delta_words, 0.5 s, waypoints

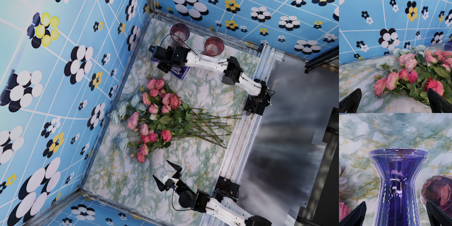R -25 1117 367, -25 92 29, 49 -13 86, 83. L -39 1011 -211, -73 18 66, 67 -1 74, 93. Camera 1210, 0 100 6, 100 0 0

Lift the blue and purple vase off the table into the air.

R left 13 down 21 away 14 tipleft 1 open 1 L down 1 away 1 tipaway 0
